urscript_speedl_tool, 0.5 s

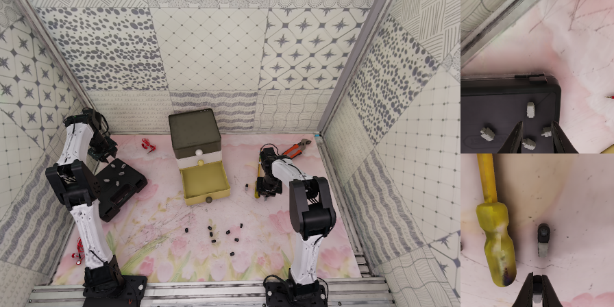R 165 877 448, -1 100 3, 99 1 -12, 11. L -516 795 575, -7 99 9, 57 -4 82, 31. Camera 908, 1 79 61, 100 -1 0

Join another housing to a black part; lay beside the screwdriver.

speedl(in_tool([-0.001, 0.000, -0.001, 0.01, 0.01, 0.01]), a=5) # right
rq_move(255) # right
speedl(in_tool([0.001, 0.001, 0.002, 0.00, 0.01, 0.00]), a=5) # left
rq_move(168) # left
